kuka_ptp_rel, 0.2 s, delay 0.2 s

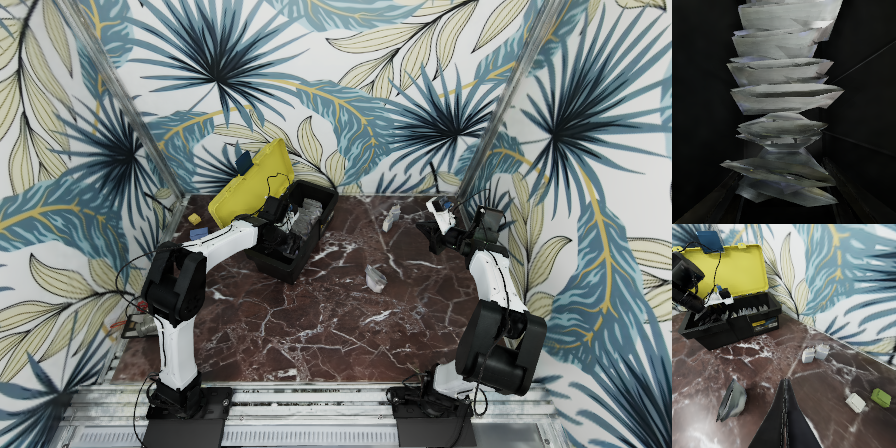R joints -20 85 61 -16 -54 -35, 401 -301 235, 69 62 -38, 67 -74 0, 0. L joints -25 117 87 -31 -1 0, 453 96 80, 43 -19 -88, -42 -91 0, 73. Camera -118 -58 894, 62 -1 -78, -1 -100 0

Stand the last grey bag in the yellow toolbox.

L: PTP_REL {A1 -0.56, A2 -5.75, A3 0.35, A4 -3.81, A5 0.12, A6 -0.02}
L: GRIP(82.5)
